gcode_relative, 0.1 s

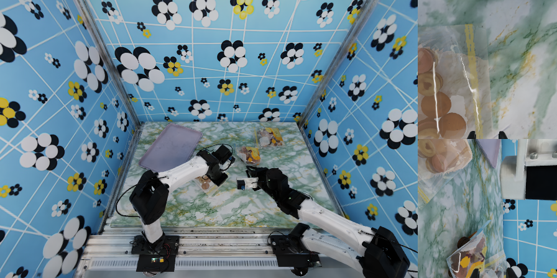R 282 -118 168, 81 44 -40, 45 0 90, 22. L 266 22 102, 15 -22 -96, -75 -66 3, 19. Camera -117 67 886, 63 0 -77, 0 -100 -1

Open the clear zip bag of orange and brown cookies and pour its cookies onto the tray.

T1 G91 G1 X0.0 Y0.0 Z0.0 A0.0 B0.0 C0.0 S20.6
T2 G91 G1 X0.0 Y0.0 Z0.0 A0.0 B0.0 C0.2 S19.3
